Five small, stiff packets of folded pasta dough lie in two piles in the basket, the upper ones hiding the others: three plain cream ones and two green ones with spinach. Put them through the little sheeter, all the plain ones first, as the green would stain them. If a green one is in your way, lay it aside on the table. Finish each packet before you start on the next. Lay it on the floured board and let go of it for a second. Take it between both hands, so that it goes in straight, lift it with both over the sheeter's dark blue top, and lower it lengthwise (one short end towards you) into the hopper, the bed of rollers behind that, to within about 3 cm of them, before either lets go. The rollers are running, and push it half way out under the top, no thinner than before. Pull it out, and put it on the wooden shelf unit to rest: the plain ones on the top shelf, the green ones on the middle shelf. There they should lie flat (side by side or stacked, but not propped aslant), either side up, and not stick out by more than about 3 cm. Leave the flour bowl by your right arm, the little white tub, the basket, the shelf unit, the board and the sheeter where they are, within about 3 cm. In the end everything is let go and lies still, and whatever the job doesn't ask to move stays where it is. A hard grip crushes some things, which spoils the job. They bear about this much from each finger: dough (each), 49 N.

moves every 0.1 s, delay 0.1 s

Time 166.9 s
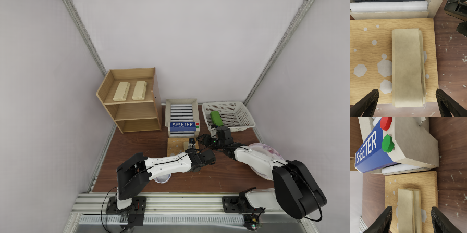C550 R539674346440564548572569498052 L522677321499585552600502499087

hold
hold
hold
hold
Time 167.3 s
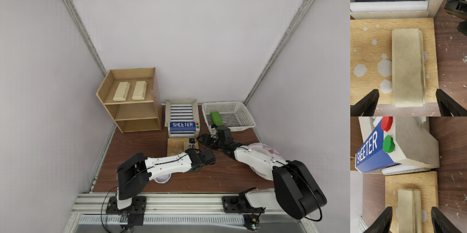C550 R539674346440564549572569498052 L522677321499585552600502499087

hold
hold
hold
hold
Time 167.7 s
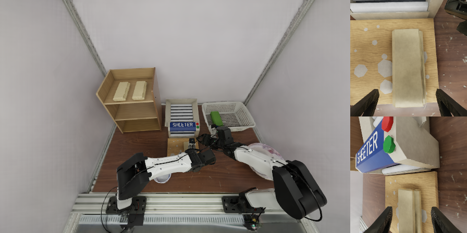C550 R539674346440564549572569498052 L522677321499585552600502499087

hold
hold
hold
hold
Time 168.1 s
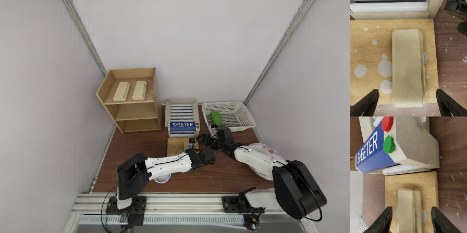C550 R539674346440564549572569498052 L522677321499585552600502499087

hold
L500504499500499500500
L500508498
L501515497499498500500
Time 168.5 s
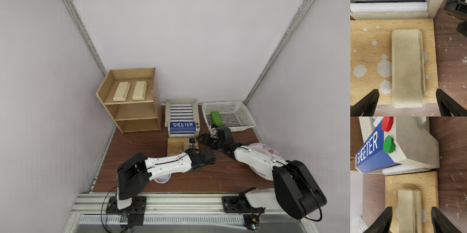C550 R539674346440564549572569498052 L522678321499585553600501499087

L501520496499497500500
L499526497499497501500
L498529497
L497526498
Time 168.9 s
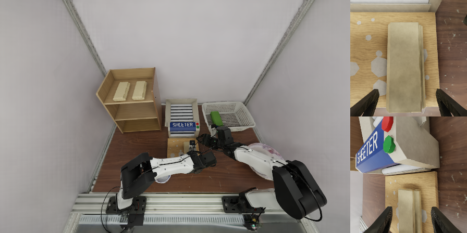C550 R539674346440564549572569498052 L523684320498585552600502502087

L498522499
L499513500
L499507500
L498503500501499500494
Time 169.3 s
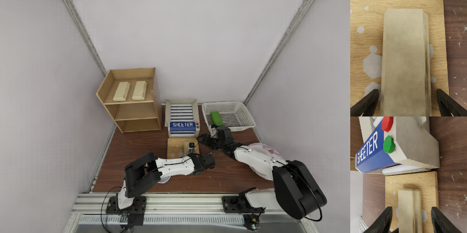C550 R539674346440564549572569498052 L524689320498585552600501502087

L497503499500499500494
L496503498500500501489
L495503498499500501489
L496503499499500501489
